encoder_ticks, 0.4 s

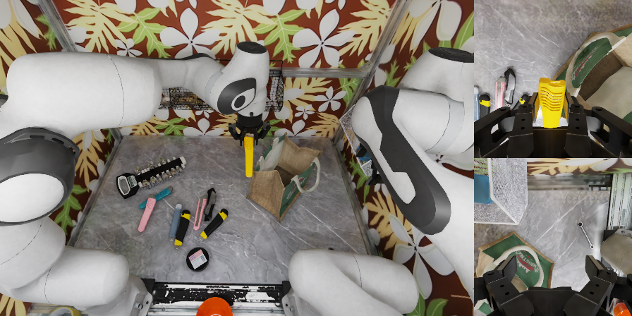R joints -7 -53 -10 -150 -9 99 33, 270 -411 381, 4 -2 -100, -100 0 -4, 85. L joints -3 4 -42 -112 4 117 -95, 423 -97 317, 4 -2 -100, 6 -100 3, 31. Camera -114 -61 887, 63 0 -77, 2 -100 1
1969,1440,1929,343,1948,3178,2421,85,2012,2095,1574,779,2094,3384,967,31

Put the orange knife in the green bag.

1969,1440,1929,343,1948,3178,2421,85,1947,2188,1565,915,2192,3329,880,0
